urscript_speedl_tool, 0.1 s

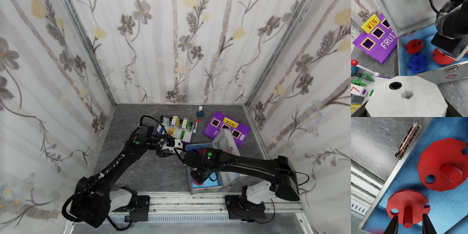R 131 769 231, -3 100 4, 78 0 62, 29. L -3 694 364, 87 48 15, -4 37 -93, 75. Camera 901, 1 77 63, 100 -1 0

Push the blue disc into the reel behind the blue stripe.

speedl(in_tool([0.109, 0.065, -0.019, 0.03, 0.33, -0.07]), a=5) # right
rq_move(176) # right
speedl(in_tool([0.000, 0.000, 0.000, 0.00, 0.00, 0.00]), a=5) # left
rq_move(165) # left
